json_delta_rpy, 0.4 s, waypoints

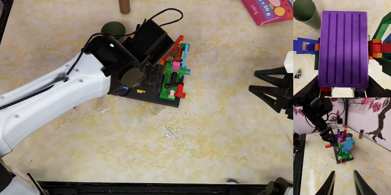R 249 -231 234, 44 84 -30, 89 -47 0, 39. L 311 38 149, 44 -8 -89, -19 -98 0, 78. Camera -2 12 712, 41 1 -91, 1 -100 -1

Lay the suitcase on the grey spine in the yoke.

{"right": {"position": {"x": 0.1, "y": -0.1, "z": 0.1}, "rotation": {"roll": 0.0, "pitch": 0.1, "yaw": 0.0}, "grip": 0.43}, "left": {"position": {"x": 2.2, "y": -1.8, "z": -8.4}, "rotation": {"roll": -0.7, "pitch": -1.4, "yaw": 0.1}, "grip": 0.40}}
